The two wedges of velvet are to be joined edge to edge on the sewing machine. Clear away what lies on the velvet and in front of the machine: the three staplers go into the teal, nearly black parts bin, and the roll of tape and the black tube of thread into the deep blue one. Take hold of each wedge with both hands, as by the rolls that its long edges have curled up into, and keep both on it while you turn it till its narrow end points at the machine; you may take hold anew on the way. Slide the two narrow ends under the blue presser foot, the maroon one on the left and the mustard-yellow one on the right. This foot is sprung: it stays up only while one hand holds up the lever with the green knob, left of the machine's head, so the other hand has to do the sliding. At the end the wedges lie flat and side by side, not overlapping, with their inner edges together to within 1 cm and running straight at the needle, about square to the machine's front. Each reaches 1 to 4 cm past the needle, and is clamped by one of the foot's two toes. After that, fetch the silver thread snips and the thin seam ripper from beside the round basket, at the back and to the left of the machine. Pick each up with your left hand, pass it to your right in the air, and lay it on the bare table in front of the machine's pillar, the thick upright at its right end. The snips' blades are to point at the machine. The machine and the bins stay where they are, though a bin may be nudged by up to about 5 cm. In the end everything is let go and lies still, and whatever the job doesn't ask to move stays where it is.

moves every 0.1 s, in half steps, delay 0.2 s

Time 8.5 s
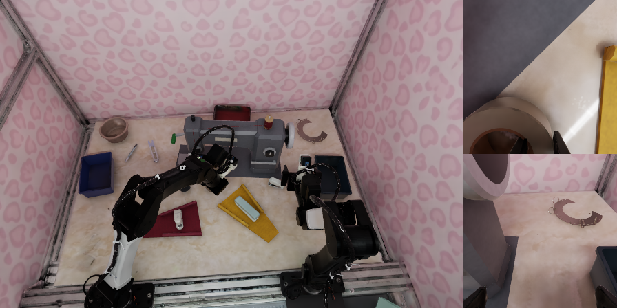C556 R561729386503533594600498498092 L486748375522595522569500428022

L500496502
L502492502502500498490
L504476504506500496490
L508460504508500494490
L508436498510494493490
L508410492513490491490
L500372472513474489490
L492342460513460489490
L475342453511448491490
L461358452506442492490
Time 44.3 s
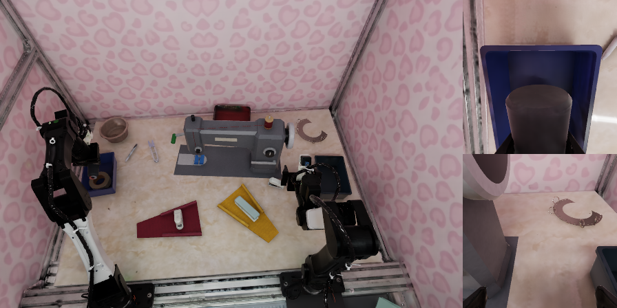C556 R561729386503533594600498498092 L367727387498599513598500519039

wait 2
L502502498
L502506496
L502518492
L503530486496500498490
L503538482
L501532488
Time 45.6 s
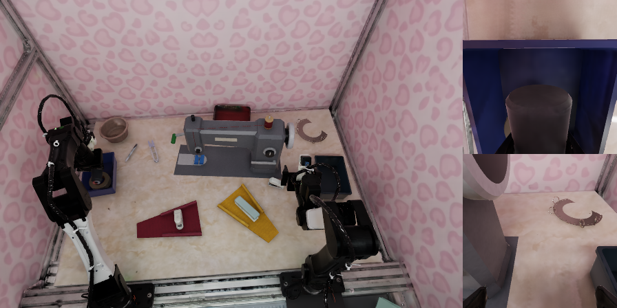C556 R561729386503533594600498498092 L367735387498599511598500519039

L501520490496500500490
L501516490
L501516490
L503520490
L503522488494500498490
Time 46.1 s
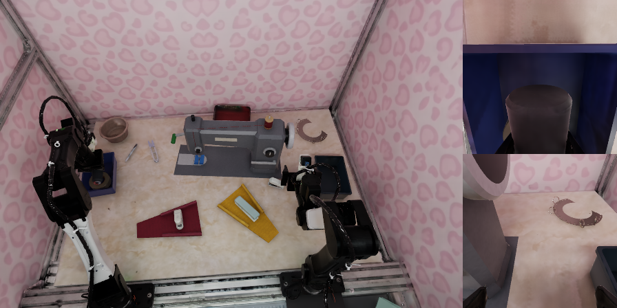C556 R561729386503533594600498498092 L367737387498599512598500519039

L505520486494500498490
L505518486494500498490
L505518486494500498490
L505516486494500498490
L505516486494500498490
L503514488494500498530
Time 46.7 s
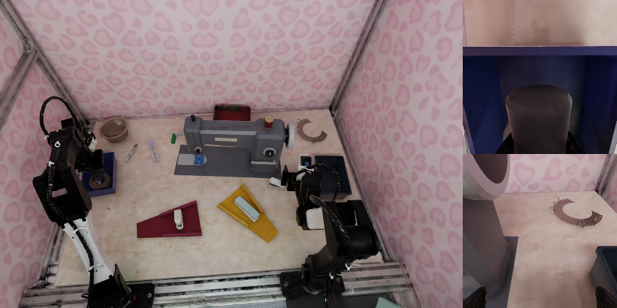C556 R561729386503533594600498498092 L367738387498599512598500519039

L502508492496500498530
L500504496498500500527
L500504496
L500504496
L500504496
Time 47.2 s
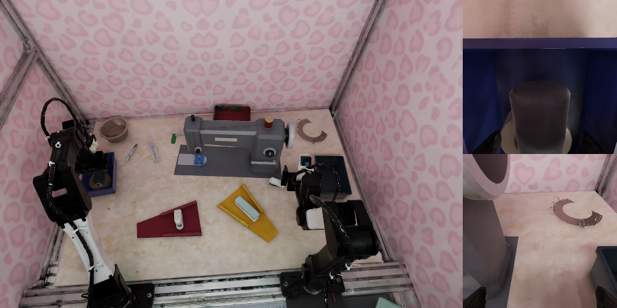C556 R561729386503533594600498498092 L368739386498599510598500519068

L500504498
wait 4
R496498496498498500495 L500494498
R492498492494496498495 L500486498
R485494481488492495493 L500462498
R475488473482488493500 L500438498
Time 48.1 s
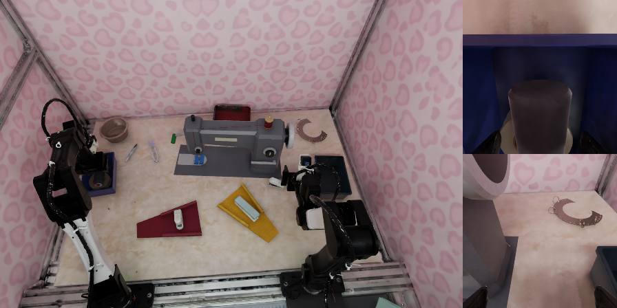C556 R561729386503534594600498498088 L368739386498600510598500519068

R464488462474482491493 L502412494502500500493
R454496453467478488495 L509398488504500500493
R458504454463478488500 L513402479
R457514450459478486500 L524402465502500500492
R457520444455478486500 L534394456508498502492
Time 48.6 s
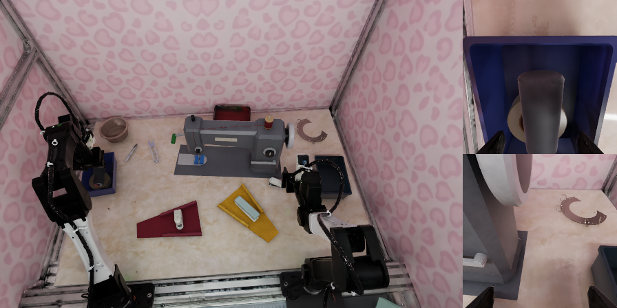C556 R556722381497541591600494506080 L368731385499600508598500519062

R453520443455476486492 L549398445512498503486
R455518444457476486492 L562412435514496503490
R457518446459478486500 L566430435514496503495
R457520448461478486500 L569448444516496505495
R457518450463480486500 L567458450518496505500
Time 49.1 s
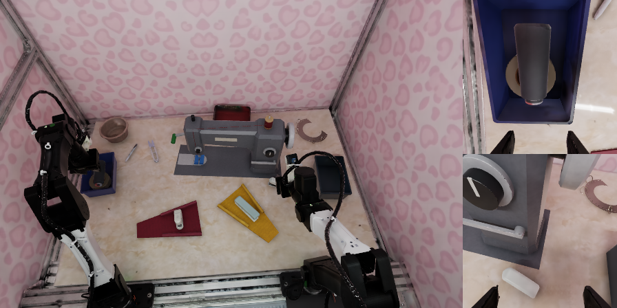C556 R547723373489560579597490521072 L375719372499600507598499521045

R458514454465480486500 L565462451518496505500
R451516451461478484492 L563460453520494505500
R445522449457476482492 L561462453520494505500
R439528445453474479491 L548464467518494505500
R441528441451476479495 L535468478516496505500
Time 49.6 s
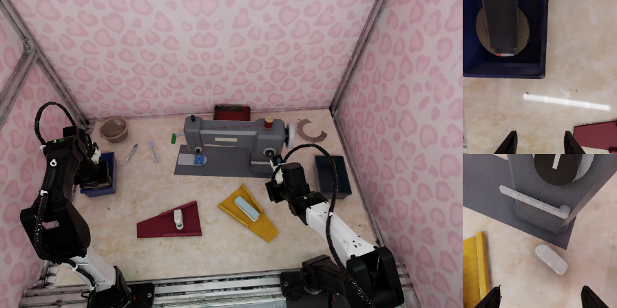C556 R536724366483576563592489538065 L388717358499599510597499522040

R443526441451476479493 L518474497514496505500
R447524439453478479500 L510480501512498503500
R469520450463486484500 L506478506512498503500
R475518451467488486500 L506478506512500503500
R478516455469488488500 L506476506512500503500
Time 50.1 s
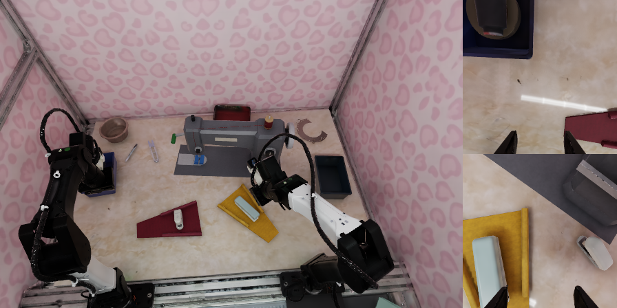C556 R523727359483590540583491556056 L392715355497599513597499524040

R470512458471486488500 L506476504510500503500
R476508465474490491500 L506478504510500503500
R482508465476492493500 L504486504506500502500
R486506467478492493500 L502494502
R486506469480492493500
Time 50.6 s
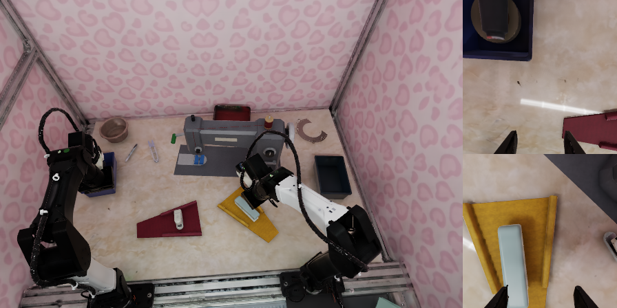C556 R518729355486595527578494562056 L393712355496598518597499524040

R486506471480492493500
R490506471482494493500
R489506473482494493500
R490506471482494493500
R493504476486496495500
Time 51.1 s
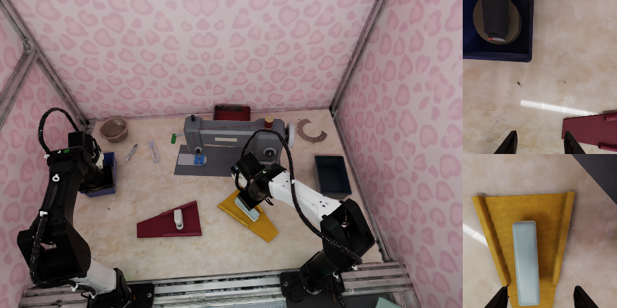C556 R515730353487597520576496565056 L393712355496598518597500525040

R497502478488496495500
R501502480490498497500
R501502482490498497500
R501500484492498498500
R501502484492498496500
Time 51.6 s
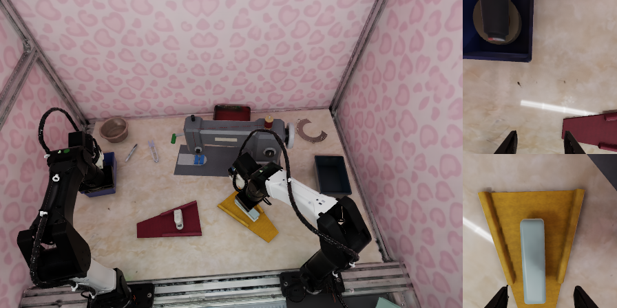C556 R514730352488598517575498567056 L393712355496598518597500525040

R501502488494498498500
R501502490
R502502494
hold
hold
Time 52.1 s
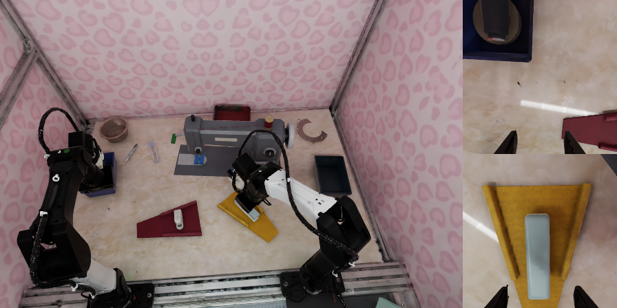C556 R514730350489598514574499567056 L393712355496598518597500525040

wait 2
R498506502500500500494
R496512502500500500494
R494528502
R490542503
R490554503500498500500
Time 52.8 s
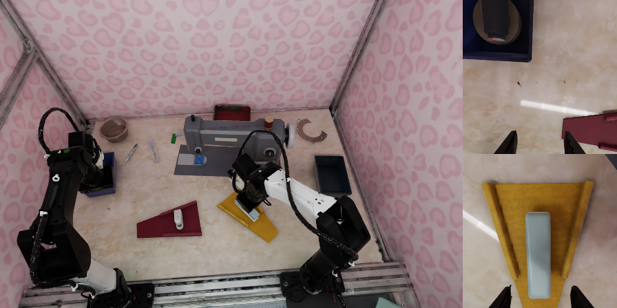C556 R513731350489598513574499567051 L393712355496598518597500525040

R492556506
R492548508
R492534508
R492528508
R494526506
